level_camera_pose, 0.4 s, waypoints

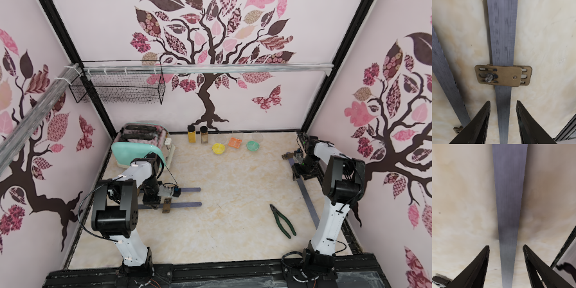R 438 863 551, 0 100 0, 100 0 9, 52. L -251 850 408, 0 99 -11, 4 -11 -99, 39. Camera 889, 1 74 67, 100 -2 0
R609716388500600500600500509052 L437713352500599489504489401039

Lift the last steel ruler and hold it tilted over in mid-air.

R610720386499600499600501509053 L437708352500600490504490401040
